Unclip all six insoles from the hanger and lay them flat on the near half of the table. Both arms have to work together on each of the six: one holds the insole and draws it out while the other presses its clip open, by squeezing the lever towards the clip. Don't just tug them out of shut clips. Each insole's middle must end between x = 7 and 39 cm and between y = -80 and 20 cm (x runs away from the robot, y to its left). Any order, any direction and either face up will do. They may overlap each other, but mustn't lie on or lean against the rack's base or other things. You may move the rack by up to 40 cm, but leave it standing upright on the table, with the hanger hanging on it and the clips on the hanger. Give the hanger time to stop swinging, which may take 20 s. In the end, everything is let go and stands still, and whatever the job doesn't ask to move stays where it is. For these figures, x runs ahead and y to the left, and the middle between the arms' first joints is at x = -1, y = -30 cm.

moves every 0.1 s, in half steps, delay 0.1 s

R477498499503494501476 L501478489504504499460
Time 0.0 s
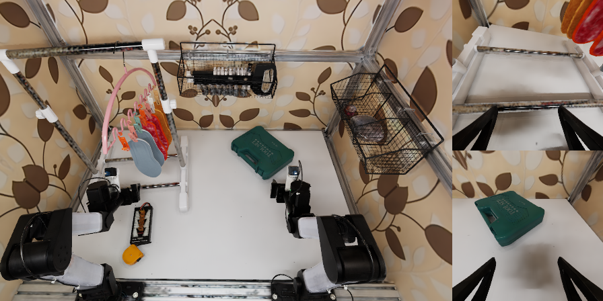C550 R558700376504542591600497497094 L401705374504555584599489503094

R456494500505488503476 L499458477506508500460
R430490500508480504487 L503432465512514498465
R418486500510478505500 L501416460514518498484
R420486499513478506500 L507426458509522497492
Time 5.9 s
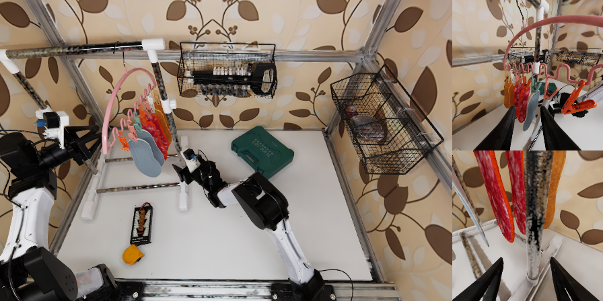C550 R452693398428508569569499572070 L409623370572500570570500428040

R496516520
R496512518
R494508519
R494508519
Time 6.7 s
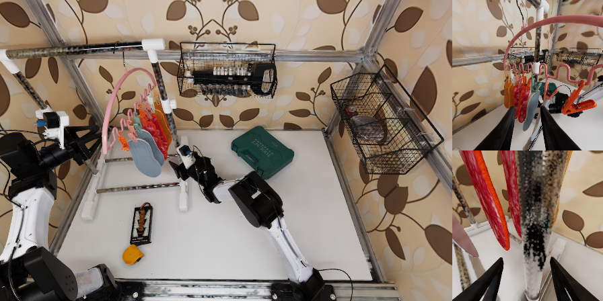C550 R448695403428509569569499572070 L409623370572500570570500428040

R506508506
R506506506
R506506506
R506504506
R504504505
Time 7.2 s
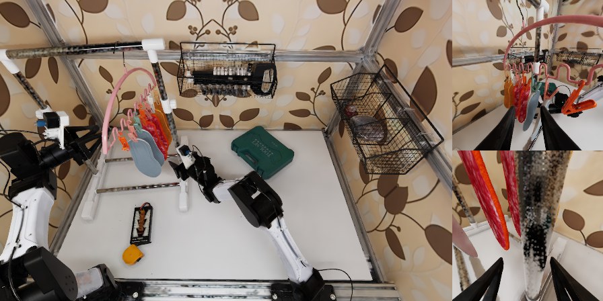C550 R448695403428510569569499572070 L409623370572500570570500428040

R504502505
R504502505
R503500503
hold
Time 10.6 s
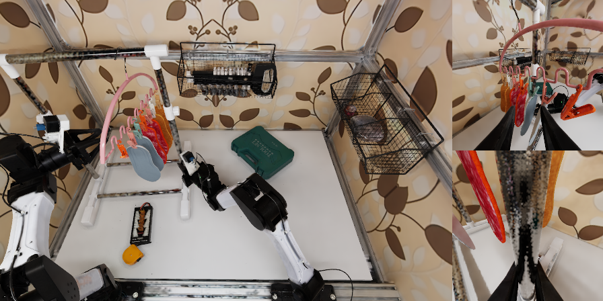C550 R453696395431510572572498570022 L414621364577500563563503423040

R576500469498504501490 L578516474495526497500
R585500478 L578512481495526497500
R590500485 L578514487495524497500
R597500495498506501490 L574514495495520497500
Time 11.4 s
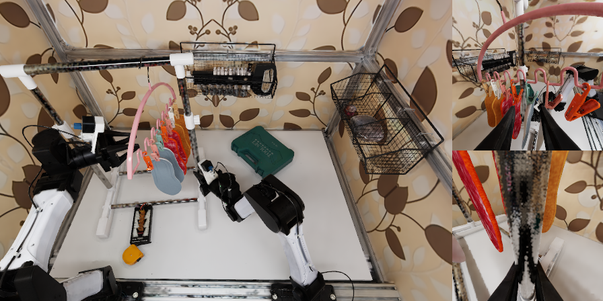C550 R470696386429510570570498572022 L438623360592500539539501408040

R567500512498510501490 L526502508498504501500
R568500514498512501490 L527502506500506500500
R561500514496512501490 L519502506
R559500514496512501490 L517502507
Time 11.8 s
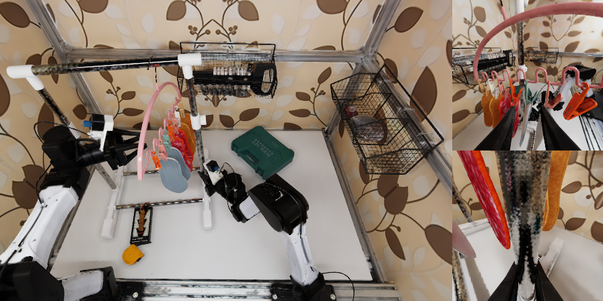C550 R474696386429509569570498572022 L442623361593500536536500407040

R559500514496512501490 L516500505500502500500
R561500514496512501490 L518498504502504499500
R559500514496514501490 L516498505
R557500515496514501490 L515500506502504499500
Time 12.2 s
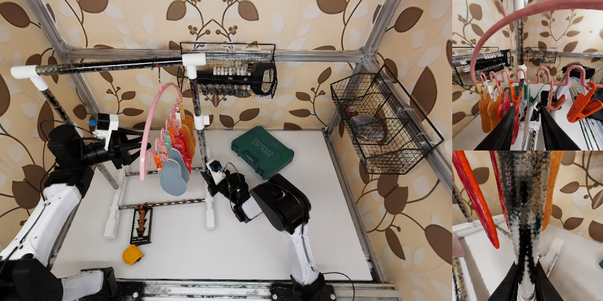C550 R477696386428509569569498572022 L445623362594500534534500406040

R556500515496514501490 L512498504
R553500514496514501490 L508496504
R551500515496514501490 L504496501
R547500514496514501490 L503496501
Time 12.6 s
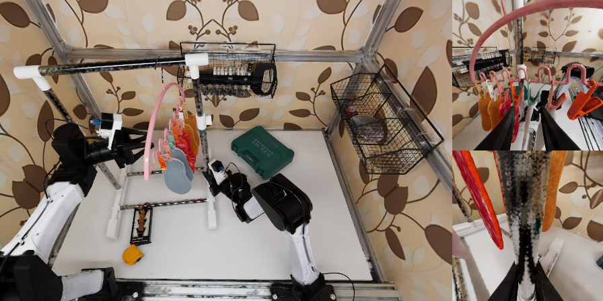C550 R478696386428509569569498572022 L446624362595500532532500405040

R547500514496514501490 L503496501
R547500514496514501490
R547500514496514501490
R541500516496512501490
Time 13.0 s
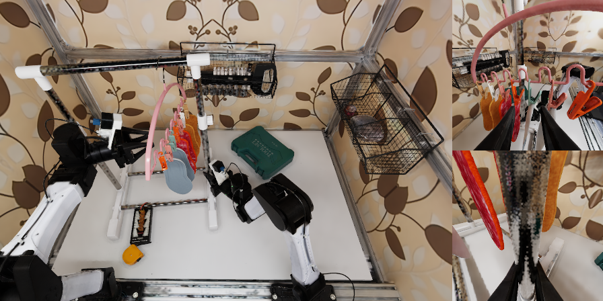C550 R480696386429509569570498572022 L447623362595500532532501405040

R528500516496512501490
R517500513496510501490
R509500510498508501490
R506500506498506501490
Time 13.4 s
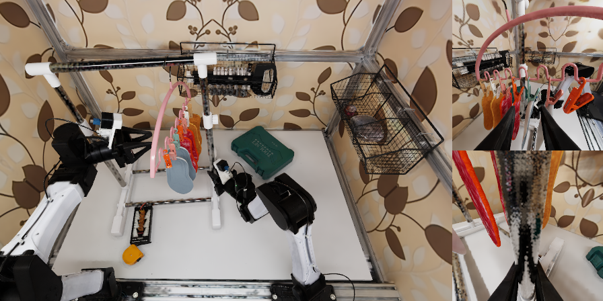C550 R483696387430510571571498570022 L447623362595500533533501405040

R506500506498506501490
R506500506498506501490
R506500506
R504500505
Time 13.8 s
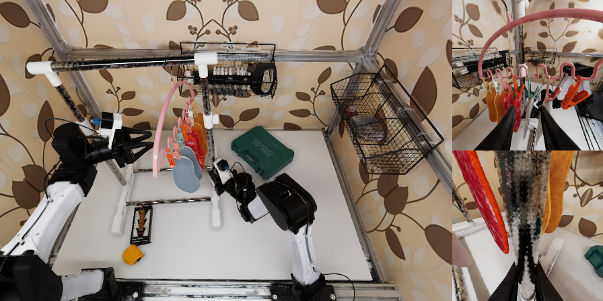C550 R484696387431510572572498569022 L447623362595500533533501405040

hold
hold
hold
hold
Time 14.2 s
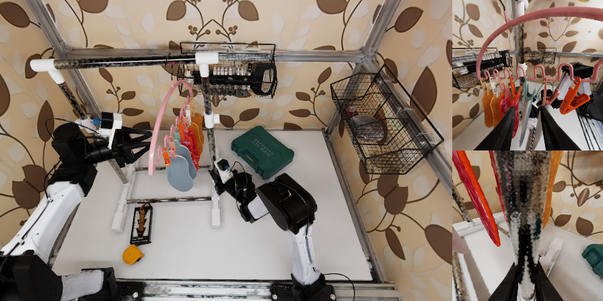C550 R484696388433510573574498568022 L447623362595500533533501405040

hold
hold
hold
hold
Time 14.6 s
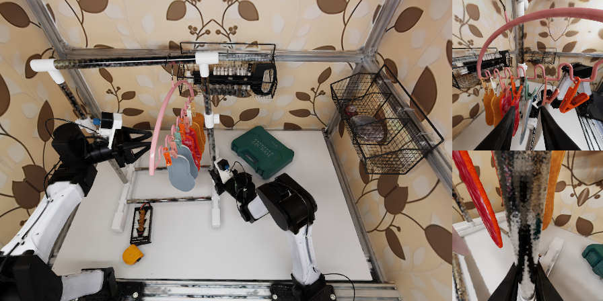C550 R484696388433510573574498568022 L447623362595500533533501405040

hold
hold
hold
hold
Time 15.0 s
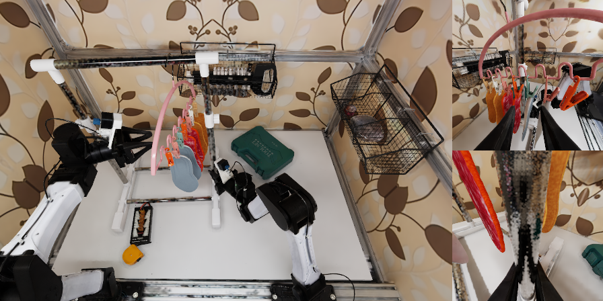C550 R484696388433510573574498568022 L447623362595500533533501405040

hold
hold
hold
R503498495499498503540 L503500497498502501500
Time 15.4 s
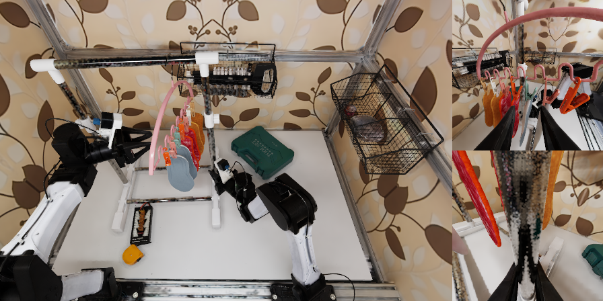C550 R484696388433510573574498568022 L447623362595500533533501405040

R505496490499498503540 L507500496496504499500
R517490473504498499540 L511500494494506500500
R512478446514488491534 L512502492489508499500
R508460422522488489529 L512502492487508498500
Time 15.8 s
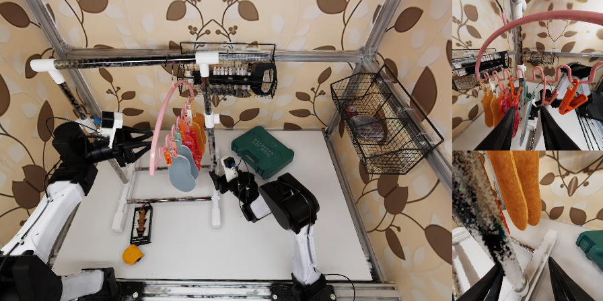C550 R490698389438514577578509561072 L448622362595500531531501405040

R504444410528488489513 L512504492487508498500
R496438411532490489500 L511504490487508498500
R475430411537496490500 L511504490485510499500
R453426408539502489500 L513502487484512497500
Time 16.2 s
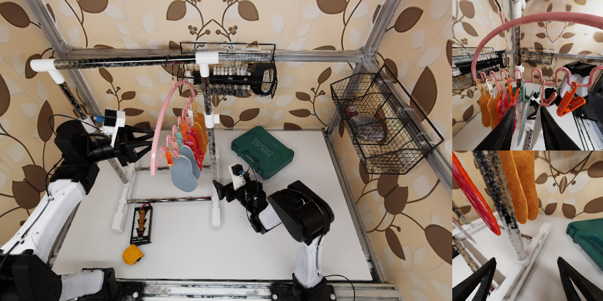C550 R497695379442516580582511557093 L450622362596500529529497404040

R444424407539508489500 L515502487484512497500
R458434430534506489500 L511504488487510498500
R467436439532512489500 L511502488489510497500
R468438435532518489500 L510500486489510497500
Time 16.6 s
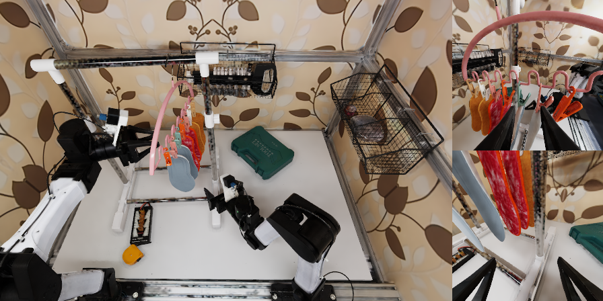C550 R490688367447510584585508552093 L451621361597500525525492404040

R459436421532522487500 L514500485487512498500
R462448430527512487500 L511500488489510499500
R469442445527520487500 L511498488489510499500
R463434451529526486500 L511502488487510498500
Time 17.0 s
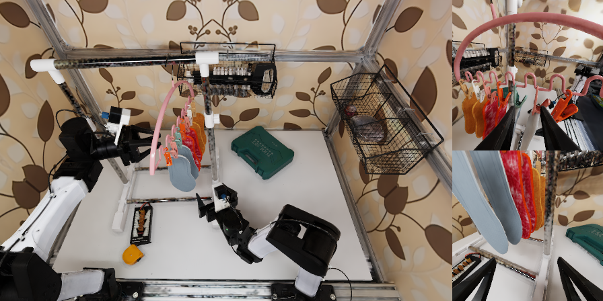C550 R485683357457504590590506542093 L453621360598500522522489403040

R446426444529526486500 L511504488487512498500
R431428455527524485500 L509504489487510498500
R442446477523526482500 L509502489489510499500
R446462488520522477500 L507500489493508498500
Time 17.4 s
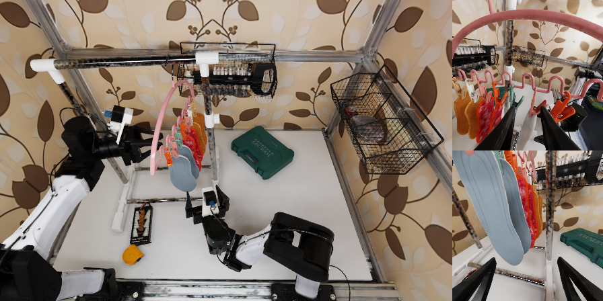C550 R478672352473495596596509528093 L455621359598500519518484403040

R449470487517516475500 L507500489493508498500
R456476481515506476500 L504502492493506498500
R455478479513502477500 L504504492494506500500
R456480481513498475500 L504504492496506499500
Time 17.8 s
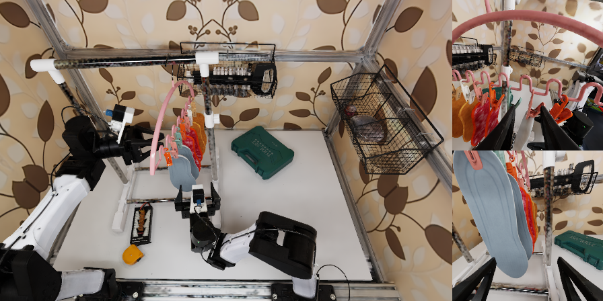C550 R474668353487492599599508514093 L456620358599500517516482403040

R450482483511496475500 L504504492496506499500
R450484483511494475500 L504502492496506499500
R449486481511494475500 L504502492497506499500
R449488481511492475500 L504502492498506501500
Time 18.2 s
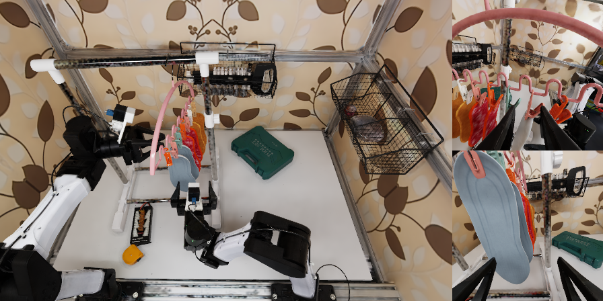C550 R473666354494490599599509507093 L456620358599500516515480403040

R449488479511492475500 L504502492498506501500
R453488480510490473500 L502502493
R457492478510488473500 L500504494
R461494477508486474500 L500506494
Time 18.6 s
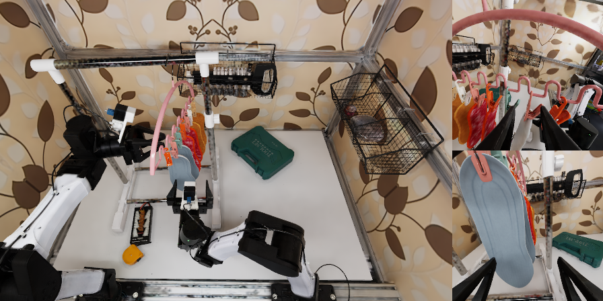C550 R471664355497489599600509504093 L456620358599500515515480403040

R461496477508486474500 L500506494
R461496477508484474500 L501504496
R459496478508484474500 L499504498
R462496481508484474500
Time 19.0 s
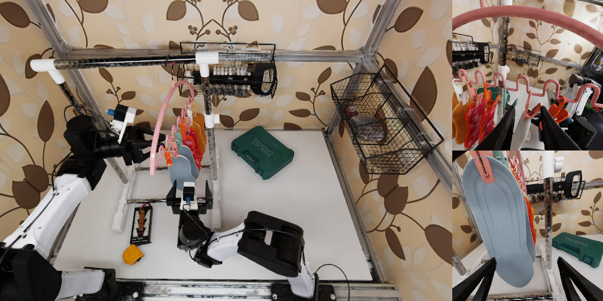C550 R470664354497489599600508504093 L457620357599500513513479403040

R473496488507490477500
R485494494506494479500
R493496498505498484500
R497498499502500487500
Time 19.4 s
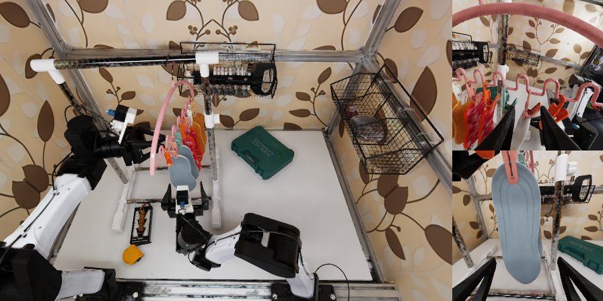C550 R466664352490487599599502510093 L457620357599500513513479403040

R500500500501500491500
R500502500500502494500
hold
hold
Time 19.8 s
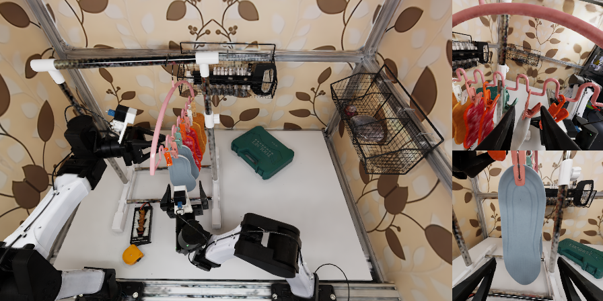C550 R466664352489486598599497511093 L457620357599500513512479403040

hold
hold
R498502507 L499498498499506498500
R494502513 L497496497497512499500
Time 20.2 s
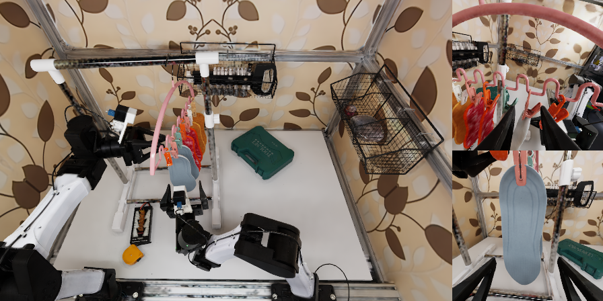C550 R465664352489486598599497511093 L457620357599500513512479403040

R488502521 L514494498497514499500
R485504526 L528494497497514499500
R485504530 L528492491502508499500
R487506536497502499500 L525494486506506500500
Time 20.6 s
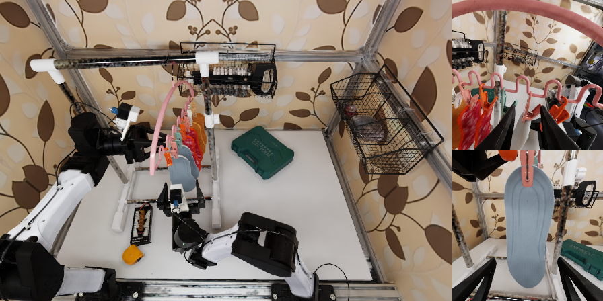C550 R463663353489486598599498510093 L459620357600500507506477403040

R490506539 L518496486515500501500
R489506537 L518500486521498501500
R492508528 L515500487519498500500
R495508525 L511502490519496500500
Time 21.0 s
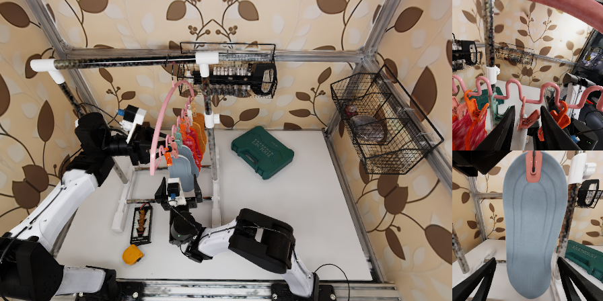C550 R461663358491486599600498509093 L462621355600500503503482402040

R497508524 L511506494519496500500
R498506526 L513510496519496500500
R499504523 L511508496517496501500
R499506523 L508510499517496501500
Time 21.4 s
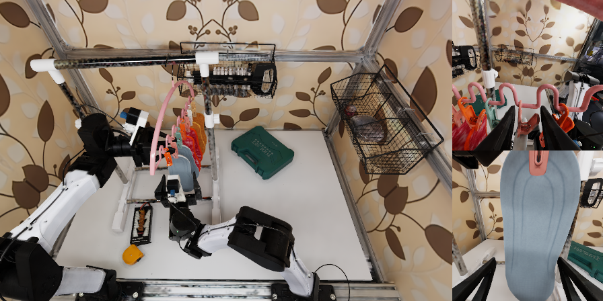C550 R460663361491486599600497509093 L464621355600500503503490401040

R497506524 L505512503519496500500
R499506523 L506514504517496501500
R499506517 L505514503513496500500
R502506512 L503512503506496500500
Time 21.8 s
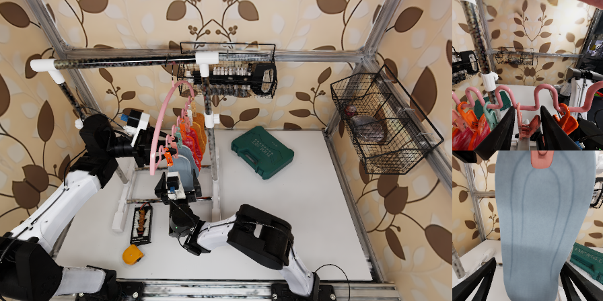C550 R460663363490486599600497509093 L465621355600500503503498400040

R501506508 L501514504
R501504508 L501512504
R501504508 L501512504
R503504508 L503510501
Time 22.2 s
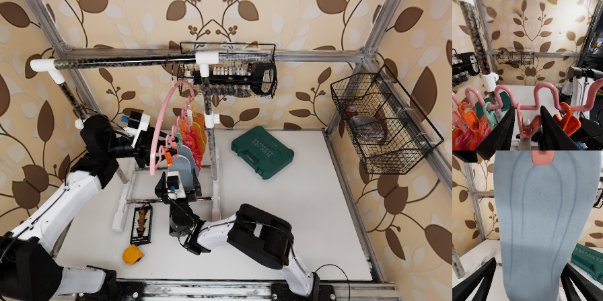C550 R460663363490486599599497510093 L465622355600500504504500400040

R502502506 L502504499
hold
hold
L499496498
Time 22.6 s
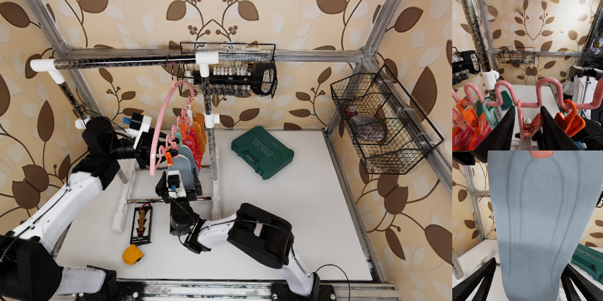C550 R460664364490487599599497510093 L466624356600500505505500400040

L499498498
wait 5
R500500500500500500495
R500500500500500500495
R500500500500500500494
R500500500500500500494
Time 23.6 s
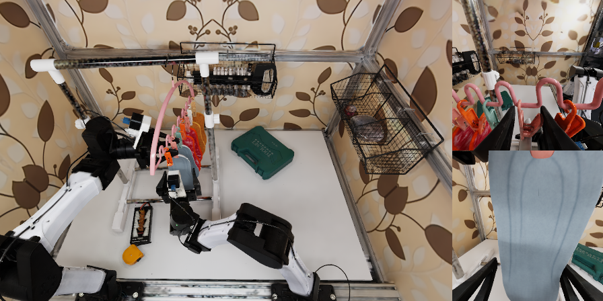C550 R460664364490487599599497510088 L466623356600500505505500400040

R500500500500500500494
R500500500500500500494
R500500500500500500494
R500500500500500500494
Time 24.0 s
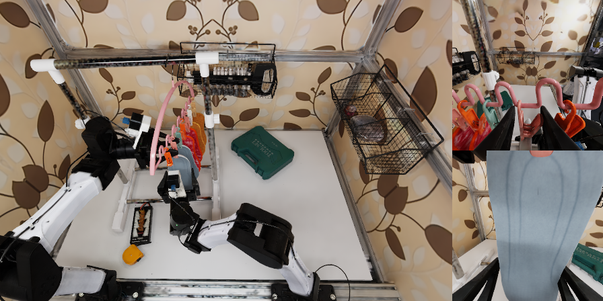C550 R460664364490487599599497510079 L465623356600500505505500400040

R500500500500500500494
R500500500500500500494
R500500500500500500494
R500500500500500500494
